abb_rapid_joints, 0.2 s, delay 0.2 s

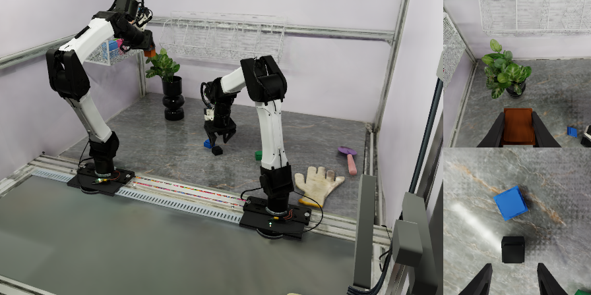R joints 47 106 74 -44 0 0, 267 -19 54, 17 17 -97, 72 -69 0, 52. L joints -5 68 88 -51 -4 -1, 343 285 370, 84 -3 -54, -3 -100 0, 30. Camera -901 -447 735, 82 29 -49, 33 -94 0
T_ROB_R: MoveAbsJ [47.2,106.3,74.2,-44.4,0.4,0.5], vmax, fine, tool0;
T_ROB_R: g_MoveTo 52.5;
T_ROB_L: MoveAbsJ [-4.7,68.1,87.6,-51.0,-3.5,-1.1], vmax, fine, tool0;
T_ROB_L: g_MoveTo 30.0;

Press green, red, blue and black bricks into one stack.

T_ROB_R: MoveAbsJ [47.4,106.6,74.4,-44.3,0.2,0.2], vmax, fine, tool0;
T_ROB_R: g_MoveTo 52.2;
T_ROB_L: MoveAbsJ [6.1,73.2,102.3,-61.6,2.9,2.8], vmax, fine, tool0;
T_ROB_L: g_MoveTo 14.1;
